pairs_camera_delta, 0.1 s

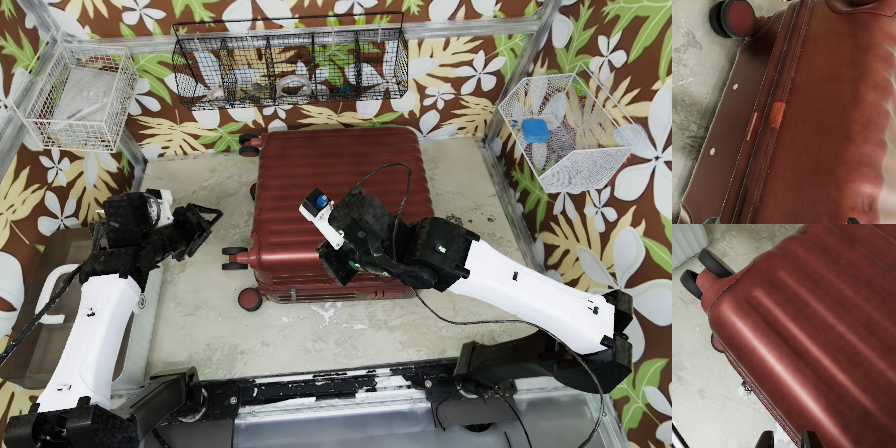R -21 43 651, -56 0 83, 64 -63 43, 12. L -266 -1 773, 45 -27 85, 58 -64 -51, 54. Camera 888, -2 -53 -85

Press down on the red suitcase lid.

R: position x=+43 y=-26 z=+52 rotation rx=-10.9 ry=+13.8 rz=-7.0 grip=-1 | L: position x=+4 y=-31 z=+24 rotation rx=+19.5 ry=-2.4 rz=+15.4 grip=-14
